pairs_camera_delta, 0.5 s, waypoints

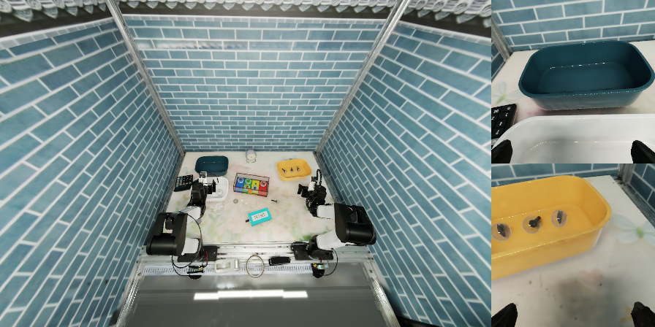R 409 152 945, 12 -39 91, 99 11 -8, 94. L -255 111 906, -7 -51 86, 99 4 11, 94. Camera 891, 1 -63 -77

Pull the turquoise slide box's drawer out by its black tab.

R: position x=-19 y=+12 z=-14 rotation rx=-1.5 ry=-7.3 rz=-12.8 | L: position x=+32 y=+21 z=-34 rotation rx=-6.4 ry=+5.8 rz=+12.2
